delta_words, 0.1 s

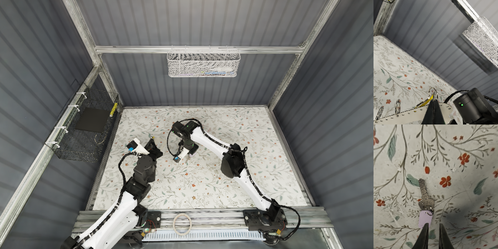R 8 854 444, -1 100 2, -78 -2 63, 13. L -171 655 401, -7 8 99, 77 -63 11, 2. Camera 900, 0 79 61, 100 0 0

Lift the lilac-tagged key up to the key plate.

R down 1 tipaway 0 open 1 L tipaway 0 close 2
